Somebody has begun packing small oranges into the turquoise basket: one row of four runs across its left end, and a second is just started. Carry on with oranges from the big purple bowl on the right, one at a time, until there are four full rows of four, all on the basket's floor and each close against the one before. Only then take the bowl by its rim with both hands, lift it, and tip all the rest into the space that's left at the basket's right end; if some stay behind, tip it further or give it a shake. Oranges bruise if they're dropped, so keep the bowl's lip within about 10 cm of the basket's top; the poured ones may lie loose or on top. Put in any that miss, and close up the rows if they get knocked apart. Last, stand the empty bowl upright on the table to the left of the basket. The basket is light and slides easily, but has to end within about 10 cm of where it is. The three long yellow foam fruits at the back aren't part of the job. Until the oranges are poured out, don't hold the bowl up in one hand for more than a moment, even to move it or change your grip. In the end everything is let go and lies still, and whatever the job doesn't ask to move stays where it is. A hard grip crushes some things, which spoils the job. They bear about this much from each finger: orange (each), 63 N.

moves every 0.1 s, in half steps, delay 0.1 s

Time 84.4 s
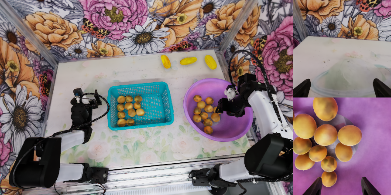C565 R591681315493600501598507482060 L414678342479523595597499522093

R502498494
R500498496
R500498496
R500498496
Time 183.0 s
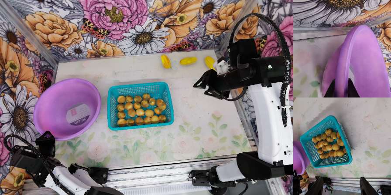C565 R549632322460588524584546471056 L377678287457547577522423560025

L502502500498500500531
L504508498
L506510496
L502510494
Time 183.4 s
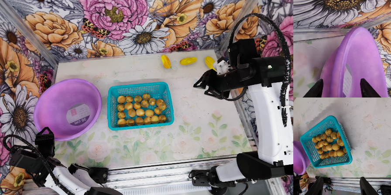C565 R549632322460588524584546471056 L377677287456546578523422558056

L502510494
L512498479
L519486465
L530458446
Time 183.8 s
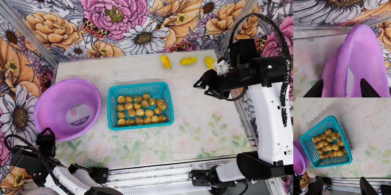C565 R549632322460588524584546471056 L378678285457549576520423561056

L543432439
L548422453500510496500
L552426474501516492500
L550452496503518488500
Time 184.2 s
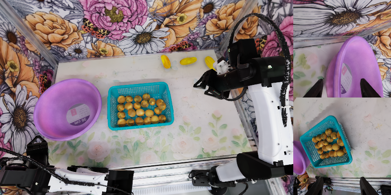C565 R549632322460588524584546471056 L379663274449546573523425563056

L542468503505516486500
L532490504505512488500
L522496506505508490500
L516500505505506492500
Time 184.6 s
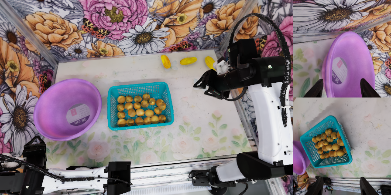C565 R549632322460588524584546471056 L383659274455548575523425562056

L512498505504504494500
L508496505504504496500
L506494504
L504494504
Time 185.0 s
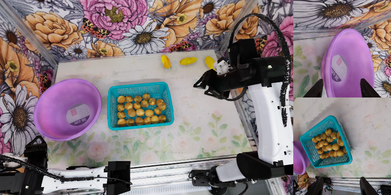C565 R549632322460588524584546471056 L384659274456548576523424561056

L502496502
hold
hold
hold
